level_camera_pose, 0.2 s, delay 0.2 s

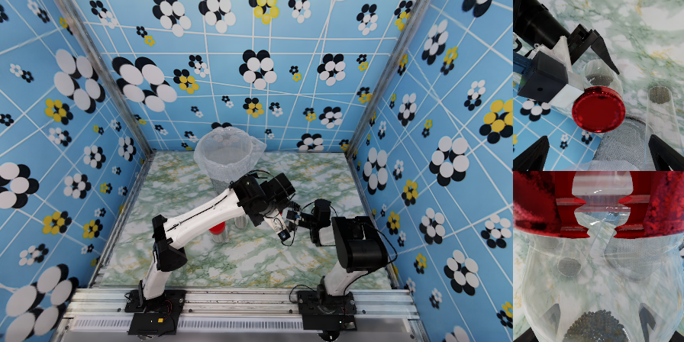R 86 785 411, -92 16 35, 26 -42 87, 74. L 52 662 364, 23 90 37, -83 38 -40, 92. Camera 887, 0 78 63, 100 0 0
R522696353408516535526458587074 L513665341523590537417538460092

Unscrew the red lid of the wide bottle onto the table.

R522696353408516535526458587055 L516675345523590538414537465092
